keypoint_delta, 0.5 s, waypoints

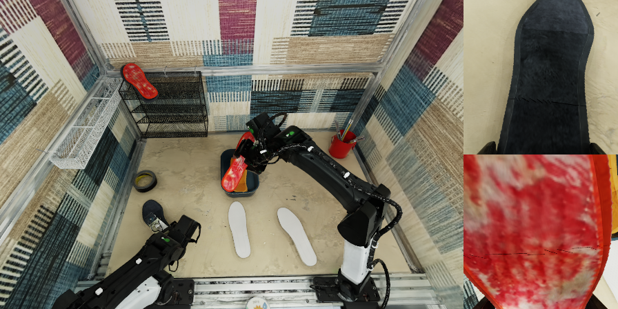R 21 606 455, -49 81 32, 75 58 -32, 63. L -270 811 271, -47 73 49, 69 -3 72, 63. Camera 866, -2 78 63, 100 2 0

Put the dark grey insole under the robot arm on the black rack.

R498507506537529488476480512 L527353506495449524537448601
